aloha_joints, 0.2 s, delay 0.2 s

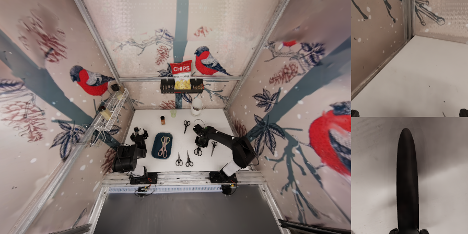R joints 34 93 61 -58 0 56, 234 -154 62, 0 1 -100, -40 -92 -1, 17. L joints 7 88 13 63 -19 -4, 354 396 117, 88 43 -20, 43 -90 -3, 86. Camera -120 59 894, 64 0 -77, -1 -100 -1
[0.121, 1.532, 0.232, 1.093, -0.327, -0.062, 1.00, 0.589, 1.627, 1.073, -1.005, 0.004, 0.969, 0.20]

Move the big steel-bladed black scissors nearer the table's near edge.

[0.121, 1.532, 0.232, 1.093, -0.327, -0.062, 1.00, 0.588, 1.620, 1.103, -1.069, 0.004, 0.958, 0.00]
